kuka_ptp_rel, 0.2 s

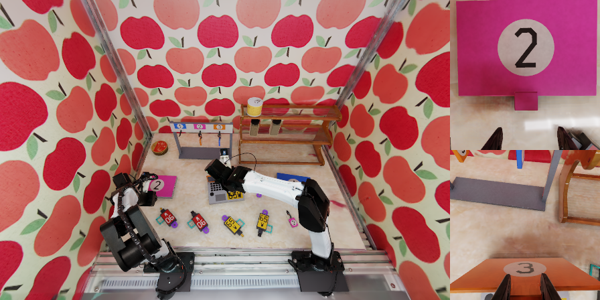R joints 58 116 97 -37 37 41, 350 74 162, 74 7 -66, 10 -99 1, 30. L joints 36 80 45 -36 15 37, 257 436 66, 41 -3 -91, -6 -100 1, 52. Camera -131 77 889, 64 0 -77, -1 -100 0

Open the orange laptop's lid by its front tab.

R: PTP_REL {A1 -1.15, A2 2.07, A3 4.88, A4 -4.48, A5 -2.40, A6 0.04}
R: GRIP(19.2)
L: GRIP(52.2)
